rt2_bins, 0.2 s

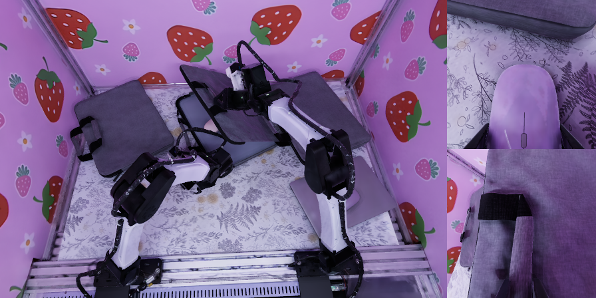R 513 5 188, 45 71 -55, 35 -70 -62, 20. L 336 154 16, 48 57 -67, 74 -67 -3, 58. Camera -89 5 910, 49 -1 -87, -4 -100 -2

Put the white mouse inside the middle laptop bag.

0 128 128 128 128 128 128 255 128 128 129 128 128 127 111
